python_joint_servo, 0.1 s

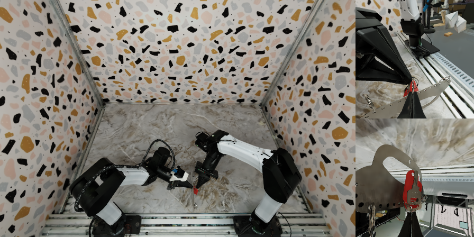R joints 39 101 73 -76 -43 56, 131 -45 125, -57 41 -71, -43 -89 -17, 2. L joints -41 91 30 23 69 39, 130 -9 116, -39 -90 -22, -91 41 -5, 2. Camera -121 57 875, 64 -1 -76, 0 -100 2
right.servo_j([0.689, 1.758, 1.271, -1.328, -0.759, 0.973])
right.gripper.move(0.002)
left.servo_j([-0.708, 1.596, 0.527, 0.401, 1.207, 0.685])
left.gripper.move(0.002)

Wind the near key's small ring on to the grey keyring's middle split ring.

right.servo_j([0.682, 1.779, 1.301, -1.415, -0.836, 0.908])
right.gripper.move(0.000)
left.servo_j([-0.701, 1.584, 0.561, 0.343, 1.230, 0.745])
left.gripper.move(0.000)
